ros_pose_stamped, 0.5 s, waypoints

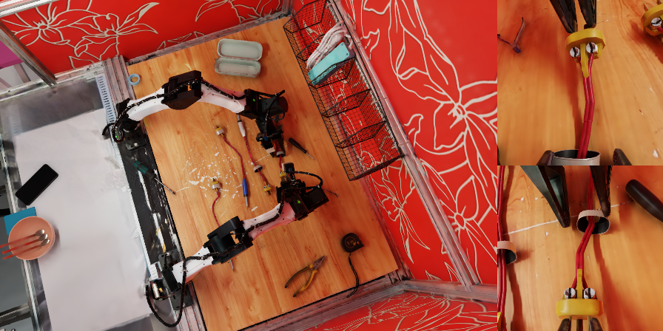R 480 -104 53, 8 73 -68, 99 -13 -3, 14. L 497 9 26, 12 -85 -52, -93 8 -36, 40. Camera 246 -350 1400, 9 24 -97, 94 -33 1
right_pose: {position: {x: 0.4795, y: -0.1042, z: 0.0532}, orientation: {x: -0.692, y: -0.600, z: -0.293, w: 0.275}}
right_gripper: {position: 0.0138}
left_pose: {position: {x: 0.4965, y: 0.0086, z: 0.0258}, orientation: {x: 0.520, y: -0.698, z: 0.433, w: 0.233}}
left_gripper: {position: 0.0401}

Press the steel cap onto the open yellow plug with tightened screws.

right_pose: {position: {x: 0.4791, y: -0.1041, z: 0.0534}, orientation: {x: -0.692, y: -0.600, z: -0.292, w: 0.274}}
right_gripper: {position: 0.0071}
left_pose: {position: {x: 0.5050, y: 0.0074, z: 0.0179}, orientation: {x: 0.538, y: -0.692, z: 0.427, w: 0.222}}
left_gripper: {position: 0.0410}
